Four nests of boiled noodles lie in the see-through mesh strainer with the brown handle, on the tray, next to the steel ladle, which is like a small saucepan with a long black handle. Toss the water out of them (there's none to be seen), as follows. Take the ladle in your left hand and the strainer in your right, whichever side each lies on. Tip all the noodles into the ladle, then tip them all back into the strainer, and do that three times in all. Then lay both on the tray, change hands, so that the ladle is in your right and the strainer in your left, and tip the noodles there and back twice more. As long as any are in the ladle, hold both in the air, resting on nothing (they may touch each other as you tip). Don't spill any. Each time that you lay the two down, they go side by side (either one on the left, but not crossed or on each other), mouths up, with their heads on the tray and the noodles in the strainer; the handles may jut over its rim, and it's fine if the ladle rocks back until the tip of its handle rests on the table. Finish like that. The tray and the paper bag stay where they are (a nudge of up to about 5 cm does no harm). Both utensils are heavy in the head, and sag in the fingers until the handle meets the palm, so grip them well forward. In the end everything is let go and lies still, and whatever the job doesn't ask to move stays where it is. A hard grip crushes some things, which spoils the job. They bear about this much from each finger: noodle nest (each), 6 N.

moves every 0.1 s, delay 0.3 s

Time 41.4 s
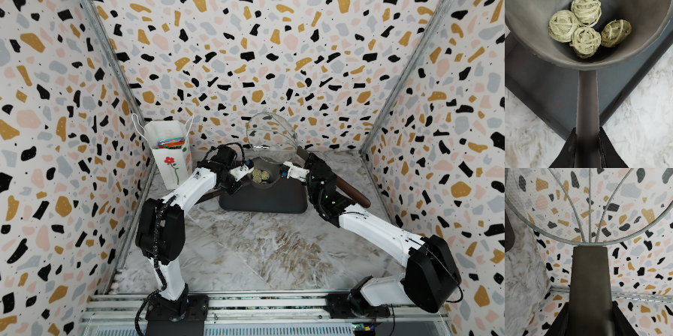C550 R556650390508515599504401514037 L488691385533588535563507423018

hold
R507503501493500504490 L489500499501500500490
R515504501488501508490 L479499499501500501490
R525505502483501511490 L466498498502501502490
R534501504482502513490 L455496495503501502490
R527499502486501510490 L464494491503503501490
R524506499484500511490 L467486490504504501490
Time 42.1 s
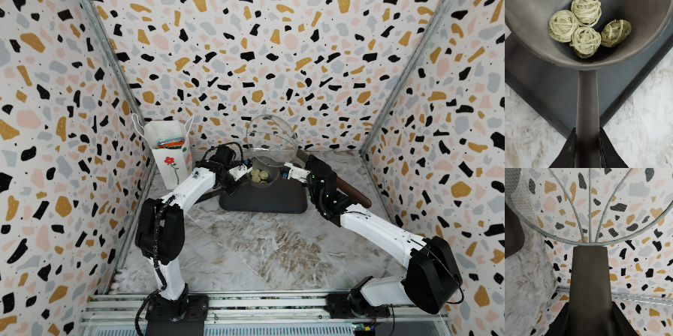C550 R557653390507522597508403521037 L486691386532588536564508424018

R522513497481499511490 L469479492506506501490
R521521494478498513490 L468473494507507502490
R523526492478500514490 L466470494507507503490
R517535488477499515490 L470464497507506505490
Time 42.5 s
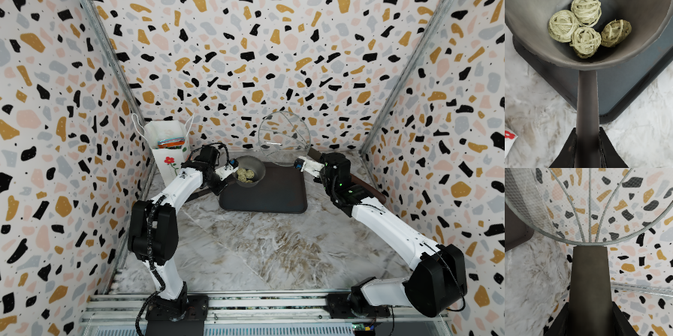C550 R568653392507536593520408534037 L472692387528588538566511426018

R510542485476499515490 L477456501508506505490
R504531488481498512490 L489460500507506504490
R496535488481498512490 L495456502510506505490
R491541488479498513490 L497456502510505507490
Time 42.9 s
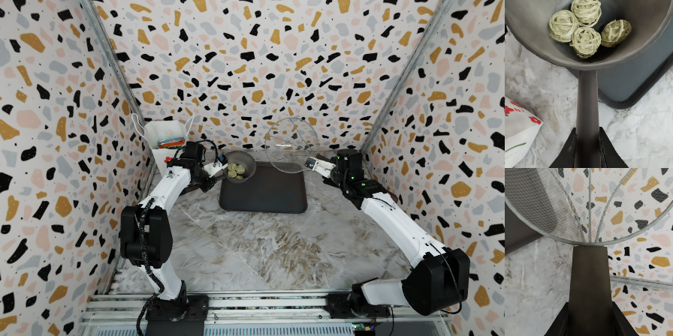C550 R577660390504553585533420549037 L461686389525587543564519425018

R492536492483499510490 L497465498507504506490
R487540490481500510490 L502460501510503508490
R482542488480500511490 L508459503512503509490
R484538488481500509490 L509464501510503508490
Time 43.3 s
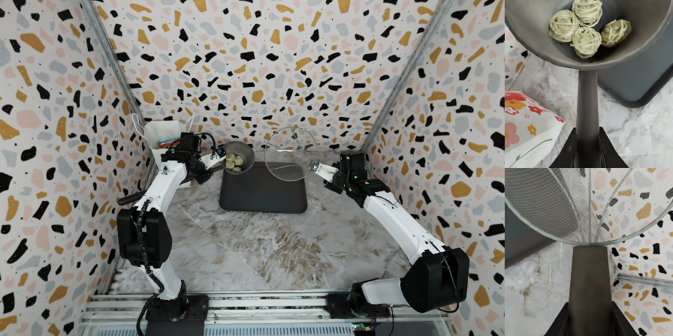C550 R576668386496565576542432560037 L459676393523583550560528425018

R475535486479499510490 L513465505514503510490
R465530483477499512490 L514468508517502512490
R455521483477499513490 L517473511521502515490
R451513484477499513490 L521474515525502515490
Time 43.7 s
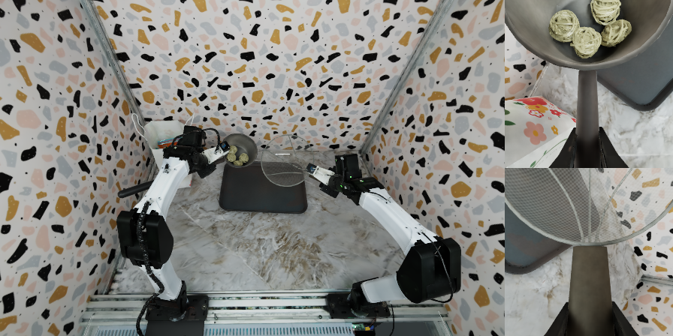C550 R574676385492572568549443566037 L461669396519581556556538426018

R464509486481500510490 L514476513523501511490
R470509486481501509490 L512476513524499511490
R473511485479501509490 L512474515527499512490
R477510487478500509490 L510472514531498514490
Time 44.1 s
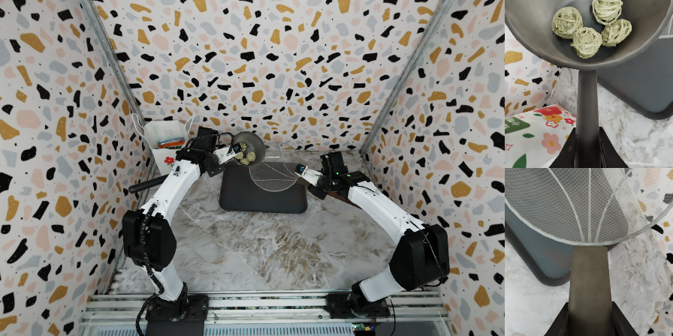C550 R562681382483581556554460574037 L469666398513576564545553428018

R481510487478499509490 L509470512534498514490
R489510485480498507490 L506469506535498513490
R495511485482498506490 L501467503537496512490
R497511485485497504490 L497464500539495511490
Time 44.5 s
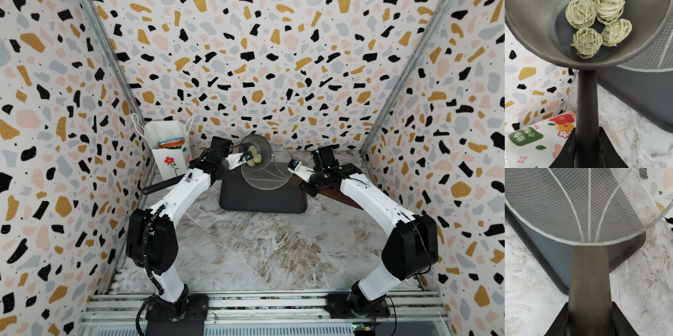C550 R552681382475585546560476577037 L477670401507566575531570435018

R499511487487497502490 L496461499541494510490
R499508489490497502490 L495459497541494509490
R498506490491497502490 L495457496540493507490
R498505491492496502490 L491454498534492503490
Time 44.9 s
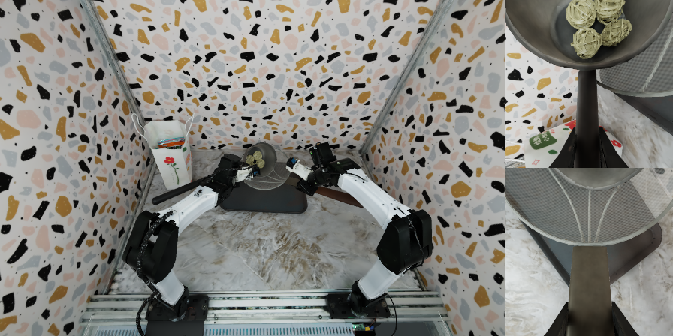C550 R550681381471588538561486578037 L481676398503551586514585450018

R498505492493496501490 L491454497531491501490
R500506492495497500490 L491456497529492500490
R502507493496498499490 L492463495527492499490
R502506495497499498490 L494471494524493499490
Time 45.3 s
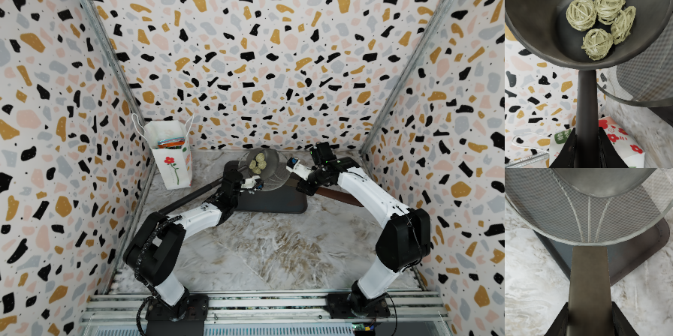C550 R550682380469588535561491579037 L484676396502530595499595470018

R502505498 L496477493524494500490
R502503499 L496479491525495502490
L494479491524495501490
L492475492520495498490
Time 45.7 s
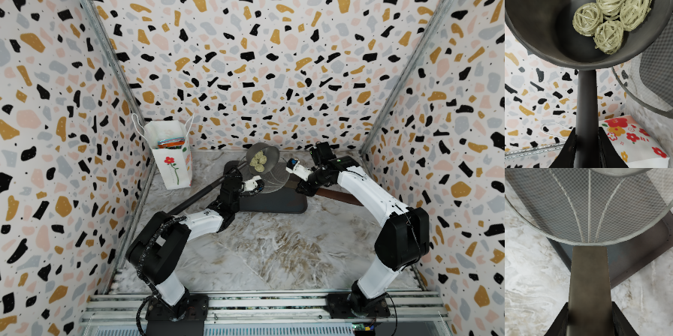C550 R549683378468590530559494580037 L485672395499512599493599488018

R500498502 L490471493517495495490
R500498503 L489471493514495492490
R500498503 L490478493511495492490
R500498503 L491486494507496494490
